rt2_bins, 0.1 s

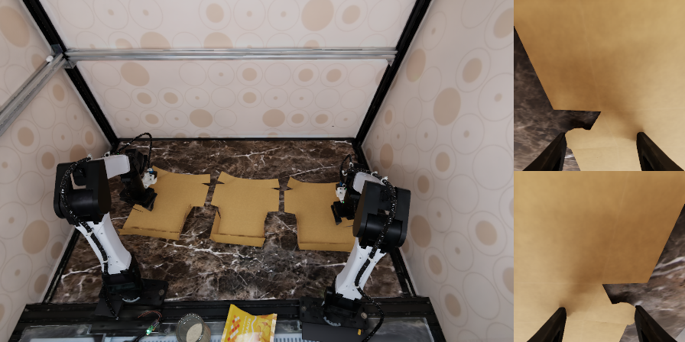R 317 -378 19, -4 -11 -99, 21 -97 10, 67. L 298 395 18, -5 9 -99, -17 -98 -8, 66. Camera -177 -82 887, 62 5 -78, 10 -100 1

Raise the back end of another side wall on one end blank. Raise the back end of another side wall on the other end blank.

0 128 129 130 114 125 128 91 128 127 130 142 126 128 90
